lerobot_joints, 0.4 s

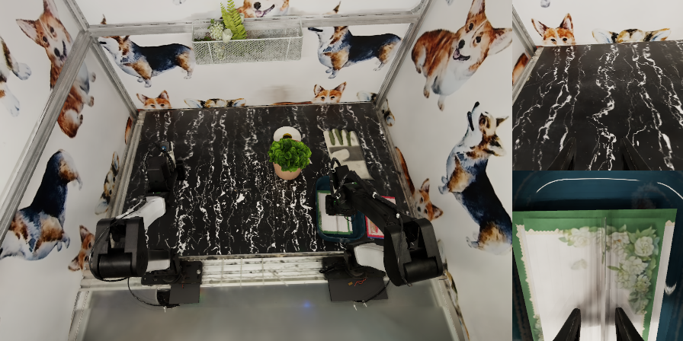R joints 9 68 31 -42 3 16, 199 -277 35, 18 -3 -98, -9 -100 1, 32. L joints 0 75 27 23 -2 3, 381 314 134, 90 4 -43, 2 -100 -6, 40. Camera -191 1 983, 52 1 -86, -3 -100 -3
{"right_j1.pos": 9.0, "right_j2.pos": 68.4, "right_j3.pos": 31.5, "right_j4.pos": -42.1, "right_j5.pos": 3.0, "right_j6.pos": 15.8, "right_grip.pos": 34, "left_j1.pos": -0.1, "left_j2.pos": 75.5, "left_j3.pos": 27.3, "left_j4.pos": 22.7, "left_j5.pos": -1.8, "left_j6.pos": 2.7, "left_grip.pos": 44}

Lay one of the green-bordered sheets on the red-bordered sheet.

{"right_j1.pos": 8.5, "right_j2.pos": 67.4, "right_j3.pos": 31.7, "right_j4.pos": -45.1, "right_j5.pos": 2.9, "right_j6.pos": 15.3, "right_grip.pos": 0, "left_j1.pos": -0.1, "left_j2.pos": 75.5, "left_j3.pos": 27.3, "left_j4.pos": 22.7, "left_j5.pos": -1.8, "left_j6.pos": 2.7, "left_grip.pos": 43}
